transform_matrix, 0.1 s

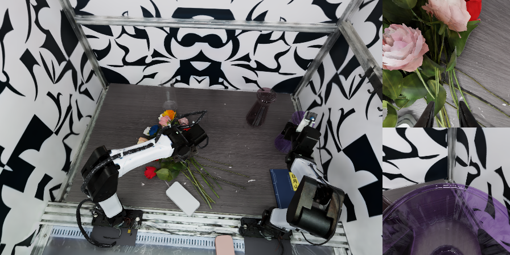R 403 -447 176, 90 -31 -32, -32 -95 0, 74. L 265 41 113, 33 -4 -94, 38 -91 17, 28. Camera -121 -2 928, 54 3 -84, 6 -100 1
right matrix: 0.306 -0.322 0.896 0.403 -0.101 -0.947 -0.306 -0.447 0.947 0.003 -0.322 0.176; gripper: 0.074
left matrix: 0.866 0.375 0.331 0.265 0.411 -0.911 -0.041 0.041 0.286 0.172 -0.943 0.113; gripper: 0.028

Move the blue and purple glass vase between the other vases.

right matrix: 0.192 -0.312 0.931 0.407 -0.060 -0.950 -0.306 -0.443 0.980 0.003 -0.201 0.225; gripper: 0.033
left matrix: 0.866 0.375 0.331 0.265 0.410 -0.911 -0.041 0.041 0.286 0.171 -0.943 0.113; gripper: 0.027
